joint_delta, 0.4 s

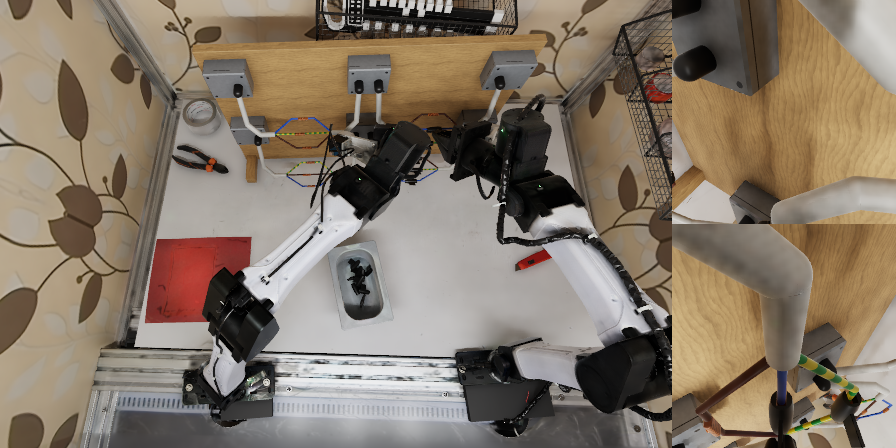R joints 11 86 71 -14 -17 97, 442 -165 267, 75 46 -47, -54 2 -84, 1. L joints -48 120 113 -28 -24 -113, 457 -82 259, 82 -27 -51, 52 -3 85, 10. Camera 66 55 886, 32 -1 -95, -6 -100 -1

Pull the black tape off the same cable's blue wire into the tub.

R568305374418537493499 L502504499513513502490
